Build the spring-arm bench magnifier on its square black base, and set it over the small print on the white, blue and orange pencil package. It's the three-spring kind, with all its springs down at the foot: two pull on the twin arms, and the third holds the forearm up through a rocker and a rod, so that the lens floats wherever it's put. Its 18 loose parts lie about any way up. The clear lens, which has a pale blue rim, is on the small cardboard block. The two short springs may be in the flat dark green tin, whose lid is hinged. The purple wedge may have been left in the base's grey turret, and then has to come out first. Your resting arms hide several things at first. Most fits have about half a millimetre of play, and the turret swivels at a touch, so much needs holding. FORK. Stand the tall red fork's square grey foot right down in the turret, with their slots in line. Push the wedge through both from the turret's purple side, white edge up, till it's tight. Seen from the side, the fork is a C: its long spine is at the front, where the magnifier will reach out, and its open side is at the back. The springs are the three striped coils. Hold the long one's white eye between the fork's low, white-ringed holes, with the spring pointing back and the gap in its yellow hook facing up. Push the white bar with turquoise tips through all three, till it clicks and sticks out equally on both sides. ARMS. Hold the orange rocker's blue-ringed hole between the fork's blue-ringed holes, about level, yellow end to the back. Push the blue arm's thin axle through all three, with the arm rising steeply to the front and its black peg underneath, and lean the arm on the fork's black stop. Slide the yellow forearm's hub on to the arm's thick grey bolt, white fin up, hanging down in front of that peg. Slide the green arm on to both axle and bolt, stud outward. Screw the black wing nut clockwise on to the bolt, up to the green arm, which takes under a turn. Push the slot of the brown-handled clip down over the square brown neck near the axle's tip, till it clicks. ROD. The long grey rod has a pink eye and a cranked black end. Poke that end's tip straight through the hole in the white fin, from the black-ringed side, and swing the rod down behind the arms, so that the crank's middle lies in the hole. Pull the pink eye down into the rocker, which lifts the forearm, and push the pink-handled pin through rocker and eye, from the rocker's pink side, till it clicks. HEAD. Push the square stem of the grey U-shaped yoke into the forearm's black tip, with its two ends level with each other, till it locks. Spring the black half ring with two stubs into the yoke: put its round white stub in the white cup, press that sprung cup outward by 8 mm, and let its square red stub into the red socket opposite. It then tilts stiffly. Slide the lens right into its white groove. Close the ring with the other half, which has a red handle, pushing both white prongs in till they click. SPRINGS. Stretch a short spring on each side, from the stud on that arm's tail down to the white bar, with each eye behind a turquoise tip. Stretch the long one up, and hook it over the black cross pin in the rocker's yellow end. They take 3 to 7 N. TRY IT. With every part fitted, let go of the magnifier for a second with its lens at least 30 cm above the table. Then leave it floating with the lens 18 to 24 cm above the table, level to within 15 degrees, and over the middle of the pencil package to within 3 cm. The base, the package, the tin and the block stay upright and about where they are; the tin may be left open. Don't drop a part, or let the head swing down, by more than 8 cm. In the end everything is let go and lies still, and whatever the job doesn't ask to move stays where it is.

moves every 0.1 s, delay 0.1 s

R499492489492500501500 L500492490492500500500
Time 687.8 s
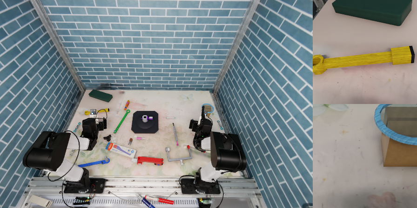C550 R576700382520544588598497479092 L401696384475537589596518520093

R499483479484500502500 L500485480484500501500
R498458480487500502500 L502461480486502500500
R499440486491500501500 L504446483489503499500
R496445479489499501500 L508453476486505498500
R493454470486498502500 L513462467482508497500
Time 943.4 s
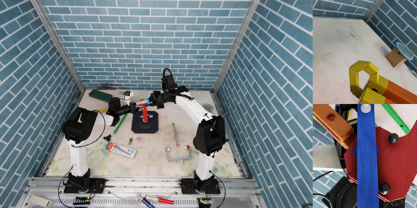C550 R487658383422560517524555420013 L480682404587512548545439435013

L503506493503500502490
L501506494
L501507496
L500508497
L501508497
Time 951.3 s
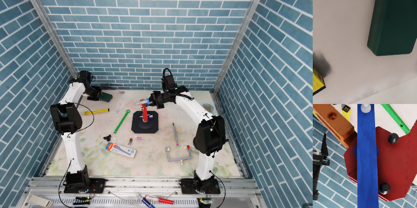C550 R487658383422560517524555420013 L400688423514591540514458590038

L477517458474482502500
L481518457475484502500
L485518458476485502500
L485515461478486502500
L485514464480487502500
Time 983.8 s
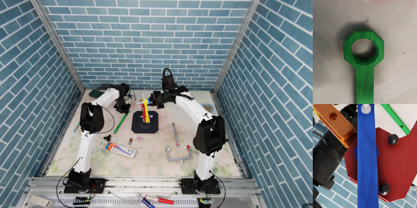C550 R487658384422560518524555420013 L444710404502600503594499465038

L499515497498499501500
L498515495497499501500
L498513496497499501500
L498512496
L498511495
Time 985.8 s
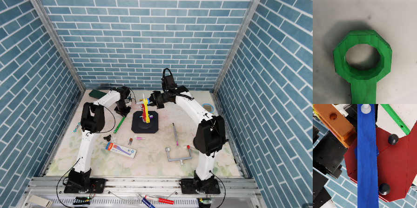C550 R487658384422560517524555420013 L443717402501600500594499466013

L500498500501500500494
L500498500
L500498500
L500498500
L500498500
L500498501
L500498501
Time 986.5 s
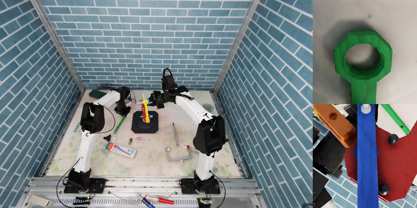C550 R487658384422560517524555420013 L443717402501600500594499466013

L500498501
L500498501
L500498501
L500498501
L500498501
L500498501
hold
L500489501
L500479501
L500464500
L501452500
L506457505503501495490
L511467508506503491490
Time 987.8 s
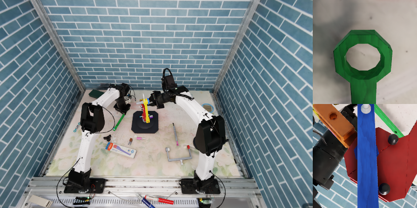C550 R487658384422560517524555420013 L444708404501600503594500466013

L515478510508504487490
L519480515511505484490
L522473520515507481490
L524467523519508479490
L523460523521509478490
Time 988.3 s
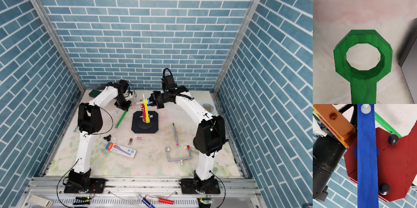C550 R487658384422560517524555420013 L449703406513598511592492461013

L522456523522509477490
L521453524524510477490
L521452523524511477490
L521451519525512478490
L521448518526513479490
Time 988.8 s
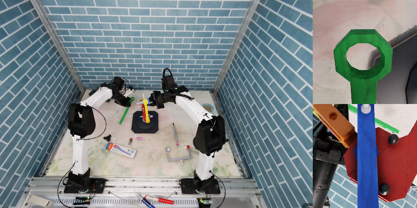C550 R487658384422560517524555420013 L455692410536589528585482450013

L519445514527514480490
L519441513528515480490
L516439509529515481490
L515439506530516482490
L514438501530516483490
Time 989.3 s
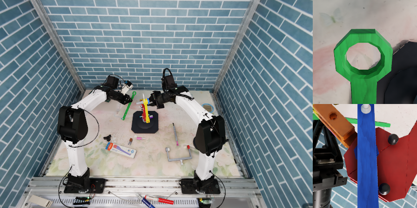C550 R487658384422560517524555420013 L459679410556572541574480435013

L514437499531517483490
L512437495531517484490
L511437491532517485490
L509438487532517486490
L508438483533518487490
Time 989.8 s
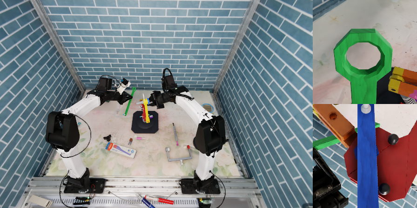C550 R487658384422560517524555420013 L462666406572551547560488421013

L507439480534518488490
L506441476534518489490
L504444472534518490490
L503446469534518491490
L502448466535518492490
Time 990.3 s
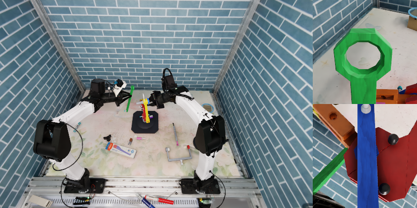C550 R487658384422560517524555420013 L463653397584529546546506412013

L501451463535518493490
L500455459535518494490
L499458457535517495490
L498462456536516497490
L498464457537514497490
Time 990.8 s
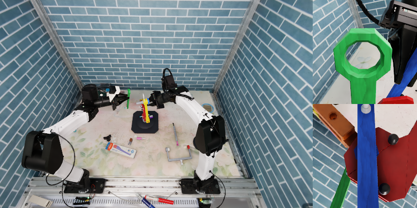C550 R487658384422560517524555420013 L463642383592510537533531411013

L502480466530511498490
L506496475523508498490
L510508486515506499490
L512512493510505500490
L510505497508504500490
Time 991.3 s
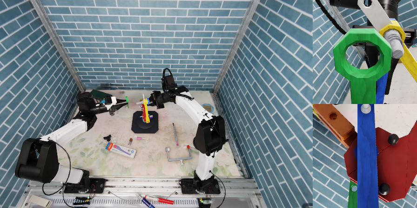C550 R487658384422560517524555420013 L464642373595500530526549417013

L508505501507503499490
L507507503505502499490
L509509504505501499490
L509508504504501500490
L506504503505501499490
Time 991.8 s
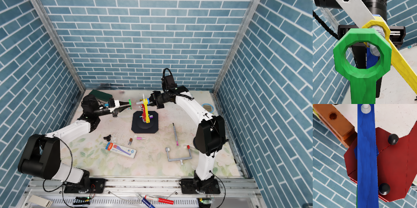C550 R487658384422560517524555420013 L467646372596500527524551418013

L506502503504501499490
L507502503504501499490
L509503503503501500490
L509503503
L508502503503501500490
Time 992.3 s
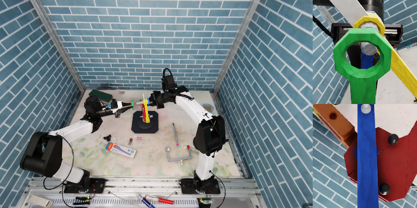C550 R487658384422560517524555420013 L470647372596499527523552418013

L505501503
L503500503
L502499504503501499490
L502499503503501499490
L502499503503501499490
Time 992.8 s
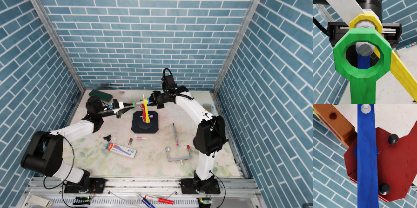C550 R487658384422560517524555420013 L471649372596500527523551417013

L501497502503501499490
L501495501503501499490
L501495500
L500496500
L500497500
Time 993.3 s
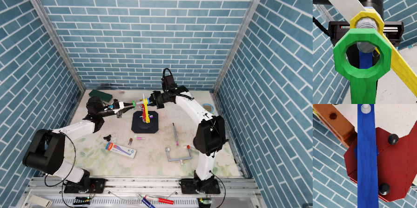C550 R487658384422560517524555420013 L471649373596499527523553419013

L500498500
hold
hold
hold
hold
hold
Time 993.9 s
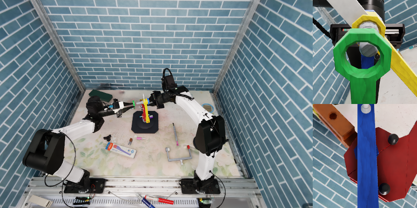C550 R487658384422560517524555420013 L472648373596498527523554419013

hold
L502502501499499501490
L504503501
L506503502499498502490
L507504503499498502490
L507504504499498502490
L506505505499497501490
L506505505499498501490
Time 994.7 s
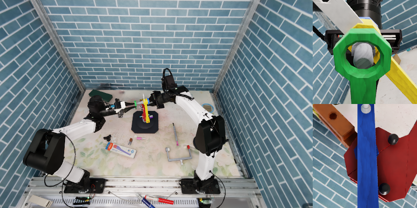C550 R487658384422560517524555420013 L474647372597498525522554419013

L508505505
L508505505
L507506504498497501490
R498501500 L506506504498497501490
R498501501 L506506504498497501490
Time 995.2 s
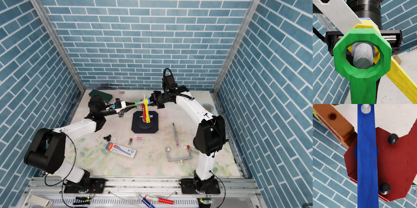C550 R487658384421559517523554419013 L475647373597498524521555419013

R498501501 L506506504498497501490
R498501500 L506506504498497501490
R498501500 L505507504498497501490
R498500500 L505507504498498501490
R498500500 L505506504498498501490
R498500500 L505506504498498501490
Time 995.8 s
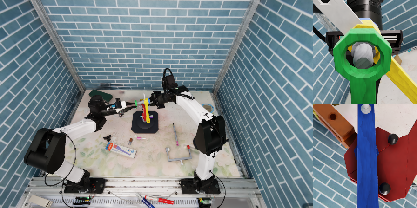C550 R488658384421560517523554419013 L475647373597498525522555419013

R498500500 L504506503498498501490
R498501500 L504506503498498501490
R497501500 L504507503498497501490
R497500500 L502507503497497502490
R497501500 L499508503497497502490
R497501500 L497508502496497503490
R497500500 L496508502496497503490
R497500500 L494508502496497503490
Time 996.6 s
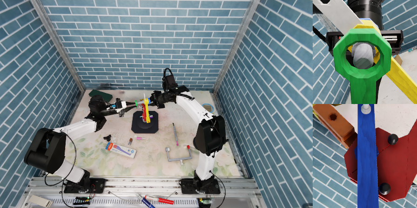C550 R488658384422560517523554419013 L475647373597498525522555419013

R497500500 L492507502496497503490
R497500500 L493507502496497502490
L493505501497497502490
L493500499
L494499498
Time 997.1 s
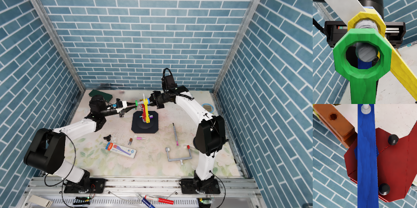C550 R487658384422560518524555420013 L475649374596501527523552418013

L494498497
L494498497
L495498497
L496498497
L497499498
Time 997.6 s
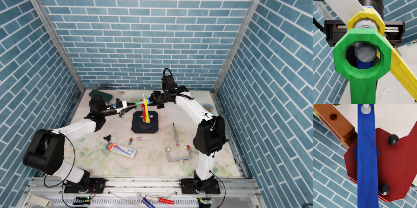C550 R487658384422560518524555420013 L474649373596502528523552418013

L497501499
L498503499
L499502499
hold
hold
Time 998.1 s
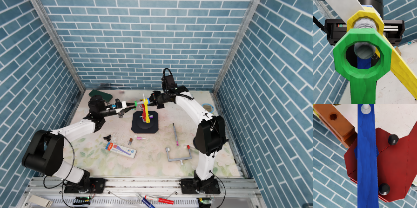C550 R487658384422560518524555420013 L474649373596502529523552418013

hold
L502499500
L503499500
L505497500501501499490
L506496500
L507496501503501498490
L506495502503501498490
L507496503503501498490
L508499503502502498490
L510502503501502498490
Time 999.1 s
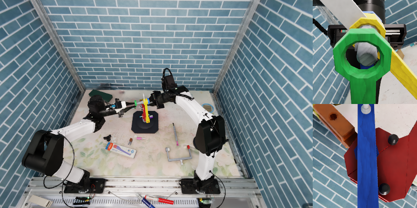C550 R487658384422560518524555420013 L474647373596500528524555420013

L510504504
L509503503
L507502503
L506501502
L506502502
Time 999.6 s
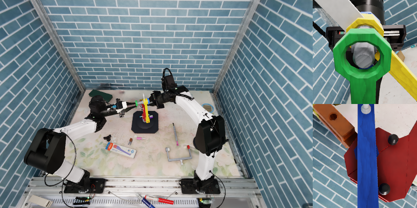C550 R487658384422560518524555420013 L475648374596499527523556420013

L505501502
L503499503
L501497502
L501497502
L500497502
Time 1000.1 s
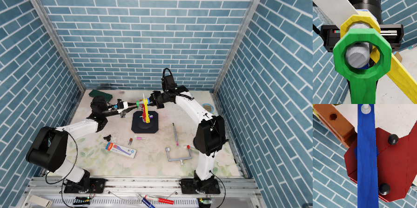C550 R487658384422560518524554420013 L476649374596499526523554419013

L500498501
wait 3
L500501501
L501501502499499501490
L502501503
L503501502
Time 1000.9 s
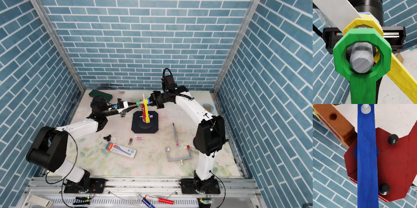C550 R487658384422560518524554420013 L476648374596498526523555420013

L504503502
L504504501
L505504502
L506504501
L507503501
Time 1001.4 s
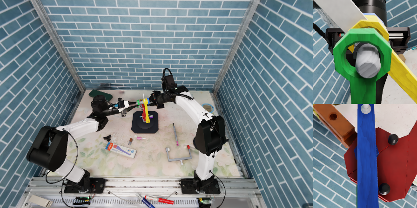C550 R487658384422560518524554420013 L477648375596498527524555420013

L508503500
L508503500
L508503499
L507503499
L507503499
L507503499
L507503499
L507503499
L507503499
L507503499
L507503499
L507503499
L507503499
L507503499
L505503498499502500490
L503503498
L502503498
L500503498
L501503498
L500503498
L500503498
L500504498
L500503498
L500503499
L500503499
L500503499
L501503498
L501502498
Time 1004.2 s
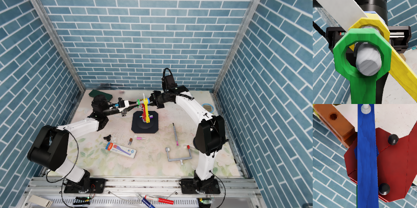C550 R487658384422560518523554419013 L477648375596498527524555420013

L501502498
L501502498
L501502498
L500502497498501500490
L499503496
L498503496
L497503495498502501490
L497503495
L498503495
L498503496
L498503496
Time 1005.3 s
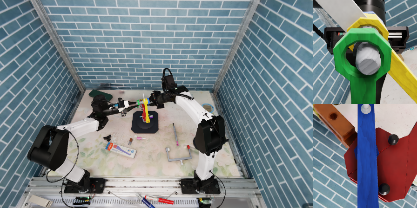C550 R487658384422560517524555420013 L477648375597499525522554419013

L497502499
L497501500
L497501500
L497501500
L498500501
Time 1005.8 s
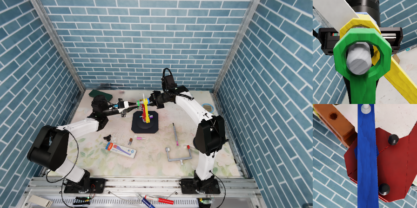C550 R487658384422560517524555420013 L477649374597499524521553418013

L498498501
L499498501
L499498501
hold
hold
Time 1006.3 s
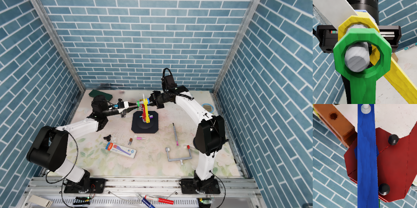C550 R487658384422560517524555420013 L477649374597500524521552417013

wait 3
L500498501502499500490
L499497502503499500490
L499498502503499500490
L499497502
L499498502
L500498502
L499498502
L499498502
L500498501
L500498501
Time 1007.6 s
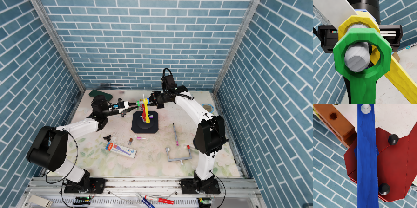C550 R487658384422560517524555420013 L477649374597500525521554418013

L500498501
L500498501
L500498501
hold
hold
hold
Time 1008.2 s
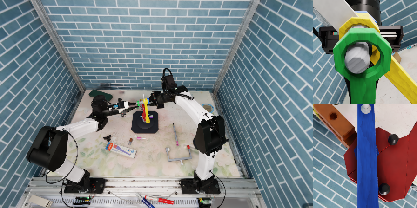C550 R487658384422560517524555420013 L477649374597500525521555419013

hold
L502499501
L504499501
L506499502
L507499502
L507499503
L509499503
L508501503
L507501502
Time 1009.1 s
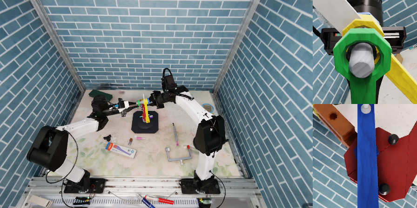C550 R487658384422560517524555420013 L478648374597499526522555420013

L505501502
L505500501
L505500501
L505500501
L504500501
L503500500
hold
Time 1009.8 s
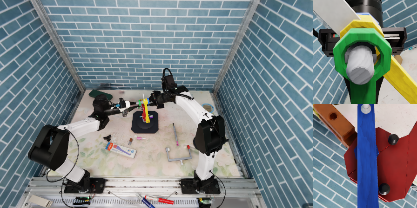C550 R487658384422560517524555420013 L479649375597499525522555419013

hold
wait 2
R500501499 L502500501
R499501499 L503500501
R498501499 L505500501499501500490
R498501499 L504501501
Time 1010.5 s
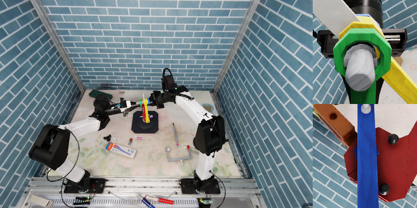C550 R487658384422560517524555420013 L480649375597499525521555419013

R497501499 L504500502
R497501499 L504500501
R497501499 L504501501
R497501499 L505501501
R497501499 L504501501
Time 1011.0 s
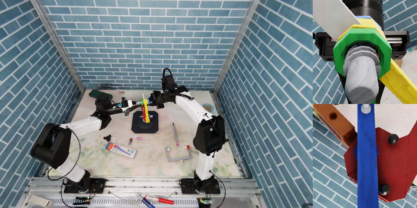C550 R487658384422560518524555420013 L482649376597499525521555419013

R497501499 L502501500
R497501499
R497501499
R497501499
R497501499
R497501499
R497501499
R497501499
R497501499
R497501499
R497501499
R497501499
R497501499 L500501500500500500514
R497501499 L500501500500500500512
R497501499 L500501500500500500510
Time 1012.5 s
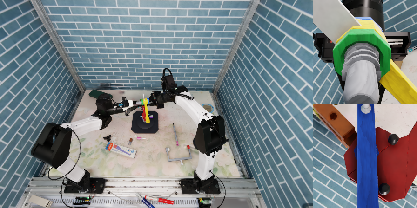C550 R487658384422560518524554419013 L483649376597499525521554419019

R497501499 L498501501
R497501499 L497500502
R497501499 L497500502
R498501499 L487500499
R497501499 L478501497
R497501499 L470501493
R497501499 L467500487
R497501499 L476499493497498501508
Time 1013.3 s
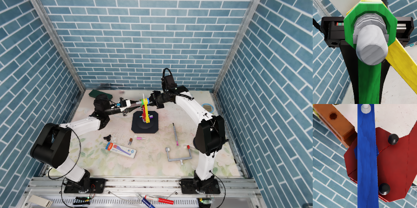C550 R487658384422560518523554419013 L477651377596501527523553418024

R498501499 L484501503493495503508
R498501499 L490504510490492505500
R497501499 L489504515489491505500
R497501499 L487501517491489505500
R498501499 L486500517491489505500
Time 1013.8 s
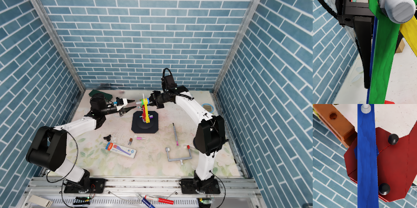C550 R487658384422560518523554419013 L472652380594507534527547416032

R498501499 L486501515491489506500
R497501499 L485500514491489506500
R498501499 L484501513491489507500
R498500499 L482503512491489508500
R497501499 L480506510489488509500
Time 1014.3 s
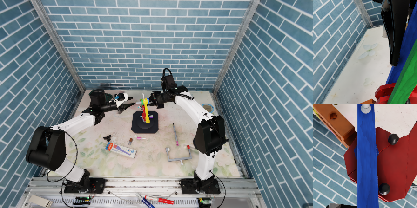C550 R487658384422560518523554419013 L468654387588518544535540415032

R497501499 L479511508487487510500
R498501499 L477517504485487512500
R498501499 L476522501484487513500
R498501499 L474526496483488515500
R498501499 L474530492482488516500
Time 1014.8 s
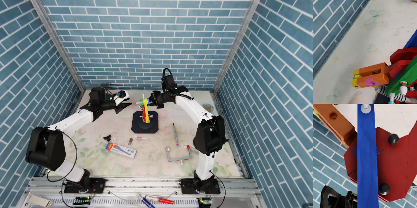C550 R487658384422560518523554419013 L462661391577537552542531415032

R498501499 L473531487481489517500
R498501499 L472532484481490518500
R498501499 L470531479481491518500
R498501499 L470531476480492519500
R498501499 L468530472479493519500
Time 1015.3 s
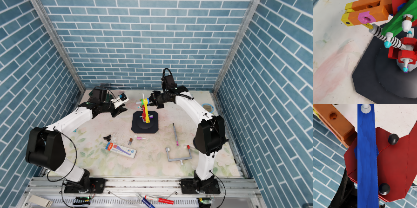C550 R487658384422560518523554419013 L453673387560563549547522415032

R498501499 L467528469479494520500
R498501499 L466527465479495520500
R498501499 L466527461478496520500
R498501499 L465524458477497521500
R498501499 L464520456477498521500
